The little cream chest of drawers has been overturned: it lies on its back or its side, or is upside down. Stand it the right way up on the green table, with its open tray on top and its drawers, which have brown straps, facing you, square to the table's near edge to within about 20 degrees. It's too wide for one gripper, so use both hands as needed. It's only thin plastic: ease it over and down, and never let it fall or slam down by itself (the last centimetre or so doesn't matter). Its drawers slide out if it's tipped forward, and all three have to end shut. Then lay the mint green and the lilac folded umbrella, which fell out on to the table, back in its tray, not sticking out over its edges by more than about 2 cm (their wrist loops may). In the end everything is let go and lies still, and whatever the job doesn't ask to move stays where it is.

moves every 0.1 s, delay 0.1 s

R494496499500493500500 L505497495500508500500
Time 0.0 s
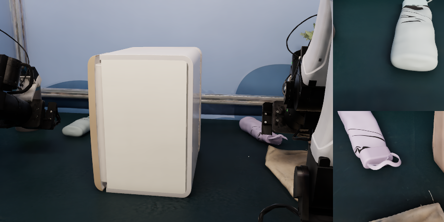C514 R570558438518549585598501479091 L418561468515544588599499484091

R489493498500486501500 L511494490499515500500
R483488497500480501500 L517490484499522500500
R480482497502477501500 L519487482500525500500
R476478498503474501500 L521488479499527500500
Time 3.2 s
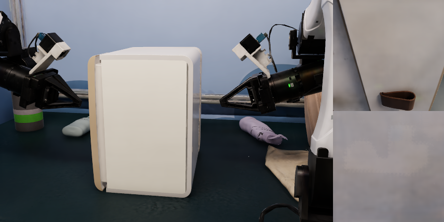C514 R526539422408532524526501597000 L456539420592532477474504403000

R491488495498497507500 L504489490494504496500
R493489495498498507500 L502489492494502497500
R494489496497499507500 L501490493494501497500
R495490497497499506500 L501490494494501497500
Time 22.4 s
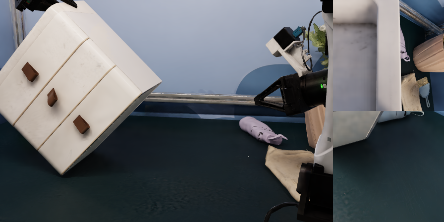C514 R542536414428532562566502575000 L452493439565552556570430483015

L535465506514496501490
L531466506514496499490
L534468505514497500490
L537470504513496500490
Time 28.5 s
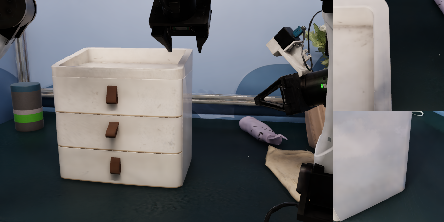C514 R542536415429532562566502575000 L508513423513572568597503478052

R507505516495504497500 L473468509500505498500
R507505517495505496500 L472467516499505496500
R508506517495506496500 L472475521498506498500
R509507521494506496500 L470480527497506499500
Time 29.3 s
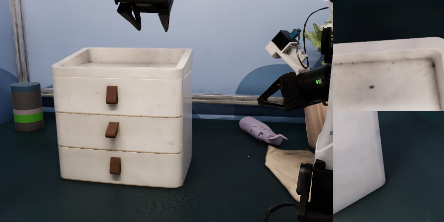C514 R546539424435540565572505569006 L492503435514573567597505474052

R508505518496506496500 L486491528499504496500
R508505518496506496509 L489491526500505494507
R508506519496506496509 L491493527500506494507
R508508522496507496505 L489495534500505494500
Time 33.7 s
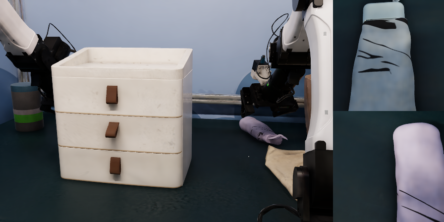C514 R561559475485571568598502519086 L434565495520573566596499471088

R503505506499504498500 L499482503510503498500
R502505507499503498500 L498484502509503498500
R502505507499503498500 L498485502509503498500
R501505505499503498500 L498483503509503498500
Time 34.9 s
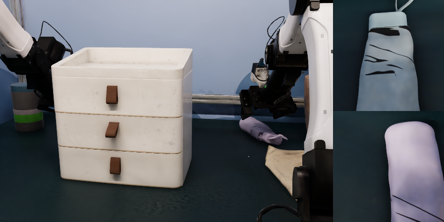C514 R562561477489573567599501515086 L433562495522566572596501471088

L502503498
L502503498
L501503499
L501502499
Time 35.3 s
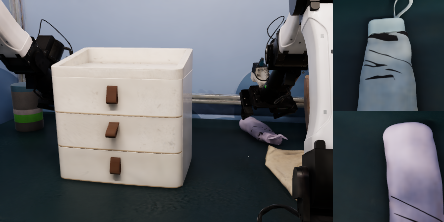C514 R562561477490573567599500514086 L433561495523565572595501469088

L501502499
L500502499
L500502499
L500502500
L500502499
L500502499
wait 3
R503506511 L504508511
R507512523500498500500 L507514522
R510519531500496500500 L509521532499501500500
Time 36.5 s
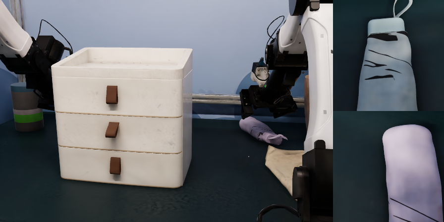C514 R562561479490572568599500514086 L433562496523566572595501469088

R511524530499495500500 L509523534
R508527522499495500500 L508523529
R508526515499496500500 L508520524
R506521509499497500500 L506514519
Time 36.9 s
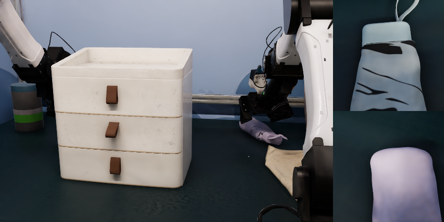C514 R564568489488572568598500518086 L435570504522568570595500469088

R504517509 L506511516503501499500
R504512510 L505509515503500499500
R503511510 L506508515503501499500
R503510508 L504507513503500499500
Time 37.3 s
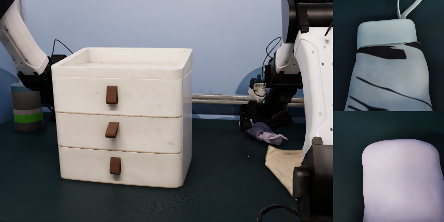C514 R565574491487573567598501519086 L436575507522568570595500469088

R502510507 L504507512503500499500
R502509507 L504506511503500499500
R502509507 L504507512
R502510507 L503508512
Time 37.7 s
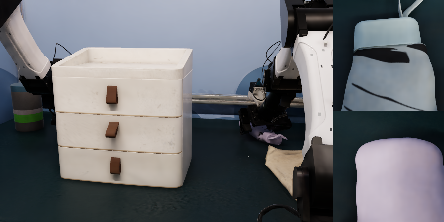C514 R565577492487573567598500519086 L436578508523568570595500469088

R501509506 L503506511
R501506505500499500460 L502505508501500499460
R502505503500499500460 L502505506501500499460
R502506501500499500460 L501506505500500500460
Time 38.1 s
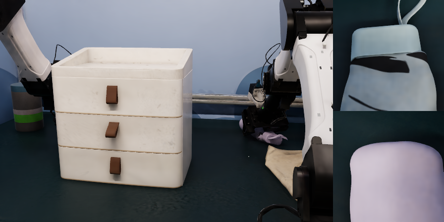C514 R565578493487572568598500519059 L437578510524566571595500468061

R502506500499499501468 L500506504500499500467
R502506500499499501471 L500506504500499500472
R501506501499499501471 L501506504500500500472
R500506500499499500471 L500506503500500500472
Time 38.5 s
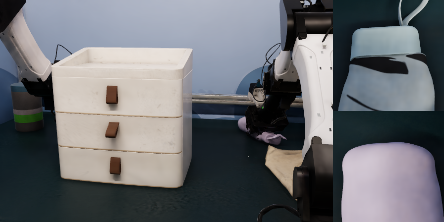C514 R565578494487572568598500519047 L438578510524566571595500468047

R500506498 L500506502
R500506497 L500506500
R500506497 L500505500
R500505497 L499505499
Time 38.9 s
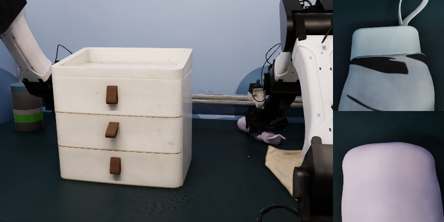C514 R565578494486572568598500520047 L438578511524566571595500468047

R500505497 L499505499
R500505497 L499505498
R500505497 L499505498
R500505497 L499505498
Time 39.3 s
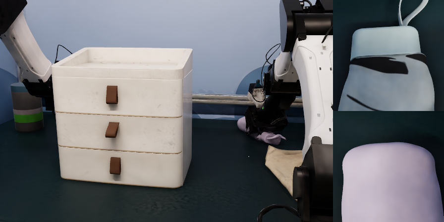C514 R565578494486572568598500520047 L438578512524565572595500468047

R500505497 L499505497
R500505497 L499505497
R500504497 L499505497
R500504498 L499505497
R500505498 L499505497
R498484497499499500490 L499487497498502501490
R496463497500498499490 L499470497498504501490
R491443496501496497490 L500453496498509501490
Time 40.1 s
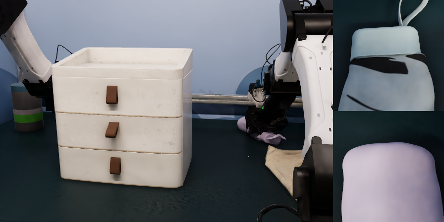C514 R565578494486572568598500520047 L438578512524565572595500468047

R486424495502495496490 L501437496499514500490
R489427497504496497490 L502439496501512499490
R492429506508497497490 L504442502506509498490
R488412512514495496490 L508427506510511497490
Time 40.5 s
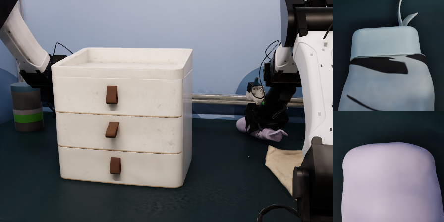C514 R563576488484579560597502523047 L437577508528573562592498460047

R490412516516496496490 L508427510512509496490
R492414518517497496490 L508427513513507496490
R494419521519498497490 L506432514514504496490
R497426521518499497490 L505438514514502496490
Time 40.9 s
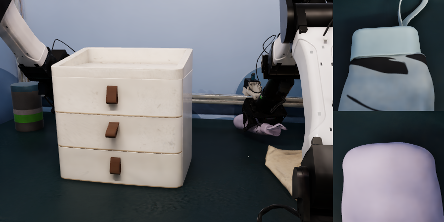C514 R561572487483580558597502526047 L438574507532575558589497454047

R498429520517499497490 L504440514514502496490
R498429520517499497490 L504439515514502496490
R491413516518496497490 L506425514514507495490
R491423512516497497490 L505434512512506496490
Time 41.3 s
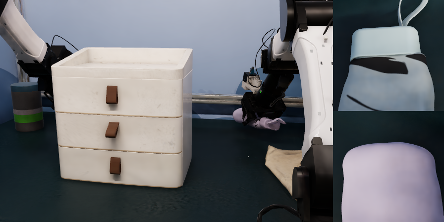C514 R560566489483577561596500527047 L439568508534573559588497452047

R483426503512494497490 L507437504509509497490
R477435496508491498490 L509446494505512498490
R471440489505488499490 L512449487502515499490
R466438484504486500490 L513444484502517499490
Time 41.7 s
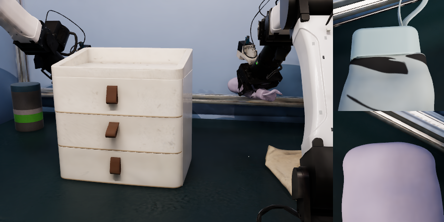C514 R556546492482570569594493532047 L441550511542566563583499445047

R474450486504489500490 L510455487502513499490
R484465490503493501490 L506470489501508499490
R493481493502496501490 L503487491500504499490
R498491496 L501496493
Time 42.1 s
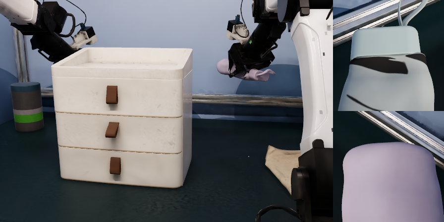C514 R549534489476568569591491541047 L444539509550564559577500436047

R499492497 L500495495
R499490499 L500494497
R500490499 L500494497
R500490500 L500494498
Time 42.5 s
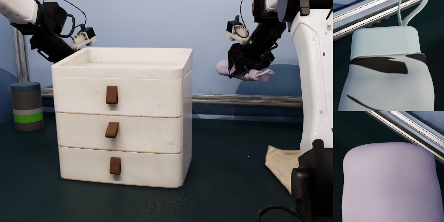C514 R548534488475569568590492542047 L444539508550565557576499435047

R500490500 L500496498
R500492500
R500494500 L500503499
R500497501 L500504500
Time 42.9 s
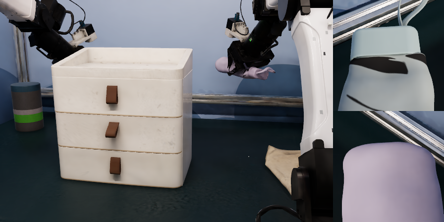C514 R548532488474568568590492543047 L444537508551564558576499435047

L500502501
L500501502
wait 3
R501502501
R501502501
R500502501
R500502501
R500502501
R501502501
R497499498500499499490 L506489495500505501490
R493495495 L512476489500510501490
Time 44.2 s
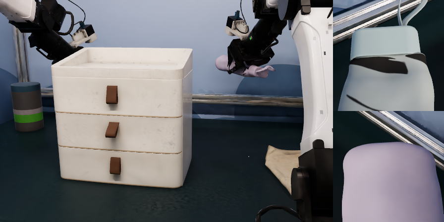C514 R548531488474568569590492543047 L444537507551564558576499434047

R490492492500497499490 L517467485500513501490
R489489489500497498490 L520462479500516500490
R486486486500496498490 L522465472499517501490
R485486485499495498490 L521469468497517501490
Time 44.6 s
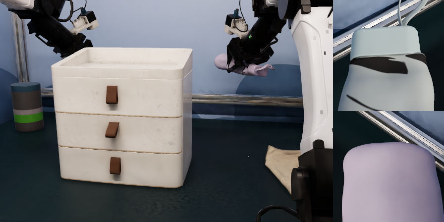C514 R546529487473567569589491544047 L446526507556562555569502428047

R485488484499495498490 L522468464497518501490
R486491484498495498490 L524466460497519501490
R486491484498495498490 L524467459497518501490
R485490483498495498490 L524470455497518501490
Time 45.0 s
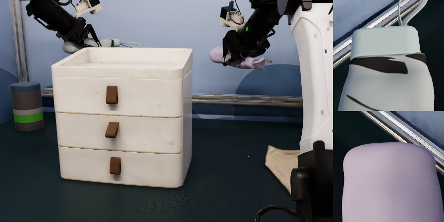C514 R543525485472567569587488547047 L451515501563561548558504419047

R485489483499494498490 L524474452496518501490
R486489484499494499490 L522476451496518501490
R486489484499494499490 L522474448497518501490
R485489484499494499490 L522474446497518501490
